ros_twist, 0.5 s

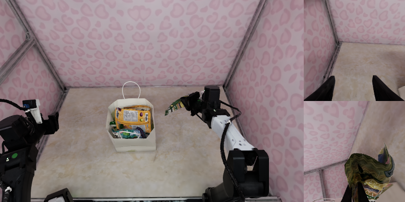R 440 -217 225, 72 52 -45, -39 -24 -89, 10. L 299 373 302, 93 8 -35, 9 -100 0, 64. Camera -116 -66 880, 64 1 -77, -1 -100 -1

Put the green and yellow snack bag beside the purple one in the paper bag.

right_twist: {linear: {x: 0.001, y: 0.000, z: 0.001}, angular: {x: 0.00, y: 0.00, z: 0.00}}
right_gripper: {position: 0.009}
left_twist: {linear: {x: 0.000, y: 0.000, z: 0.000}, angular: {x: 0.00, y: 0.00, z: 0.00}}
left_gripper: {position: 0.064}
